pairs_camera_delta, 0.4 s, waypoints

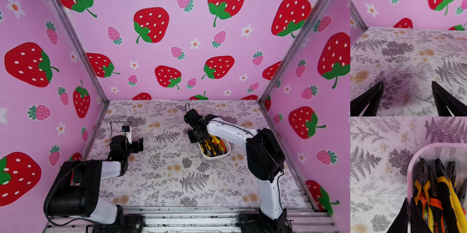R 122 122 852, 1 34 94, 97 -25 8, 7. L -232 127 836, 6 -34 94, 100 0 -7, 93. Camera 797, -1 -64 -77

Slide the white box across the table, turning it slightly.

R: position x=-80 y=+2 z=-8 rotation rx=+0.9 ry=+4.3 rz=+12.5 grip=-7 | L: position x=+0 y=+0 z=+0
